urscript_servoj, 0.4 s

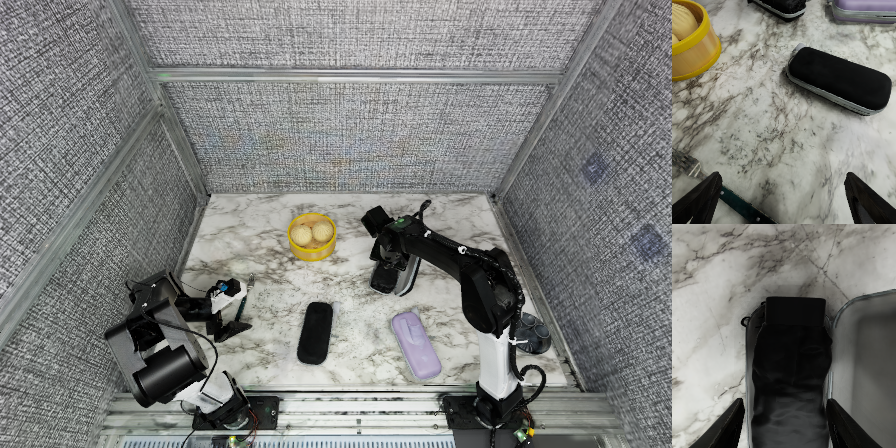R joints 32 119 94 -53 16 55, 398 -103 73, 32 -13 -94, -41 -91 -2, 60. L joints 36 89 51 -71 49 114, 220 308 105, 27 -74 -61, -94 -35 1, 91. Camera -121 68 877, 64 -1 -77, 0 -100 0
servoj([0.5662, 2.0711, 1.6431, -0.9232, 0.2777, 0.9624]) # right
rq_move(88) # right
servoj([0.6239, 1.5493, 0.8835, -1.2459, 0.8533, 1.9867]) # left
rq_move(3) # left

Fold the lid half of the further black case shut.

servoj([0.4290, 1.8976, 1.6914, -1.1071, 0.0079, 0.8599]) # right
rq_move(0) # right
rq_move(0) # left
